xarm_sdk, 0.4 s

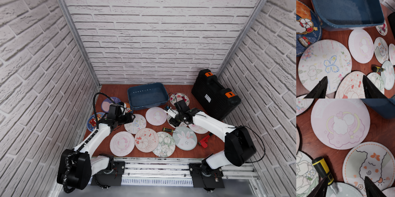R 306 -118 103, 35 27 -90, 78 -61 12, 59. L 299 188 132, 55 -46 -70, -6 -85 52, 58. Camera -127 59 886, 63 1 -78, 2 -100 1
right.set_servo_cartesian([306.3, -117.7, 102.8, 172.1, -25.2, 55.5])
right.set_gripper_position(524)
left.set_servo_cartesian([298.5, 187.8, 132.0, 143.0, -29.4, 16.6])
left.set_gripper_position(518)

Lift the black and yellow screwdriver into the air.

right.set_servo_cartesian([269.1, -91.5, 82.2, 179.3, 0.2, 77.3])
right.set_gripper_position(518)
left.set_servo_cartesian([251.7, 87.5, 195.3, 127.3, -10.2, 14.1])
left.set_gripper_position(512)
